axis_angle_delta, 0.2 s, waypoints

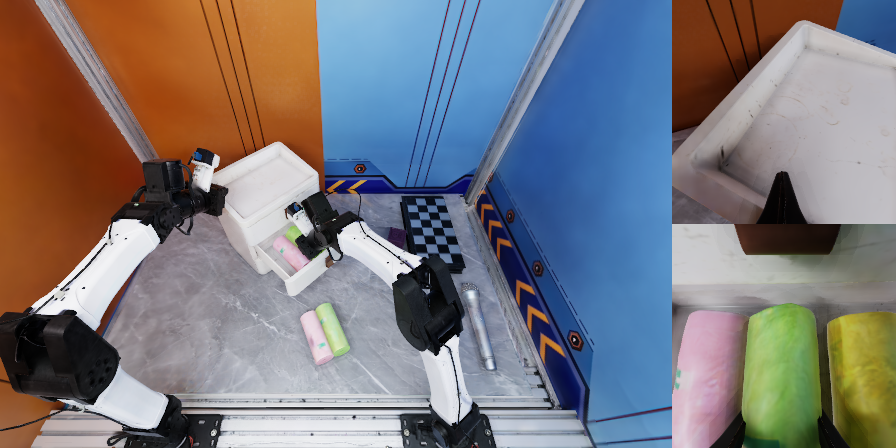R 437 26 122, 41 43 -81, 72 -70 -1, 39. L 493 232 281, 82 -28 -49, -33 -94 -1, 0. Camera -58 -63 795, 65 0 -76, 0 -100 -1

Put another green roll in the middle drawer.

right position: -0.5 -0.5 1.0; rotation: 0.02 -0.86 0.51 0.1; gripper: 5.4
left position: -0.2 0.2 -1.6; rotation: 0.06 0.99 0.12 3.1; gripper: 0.0
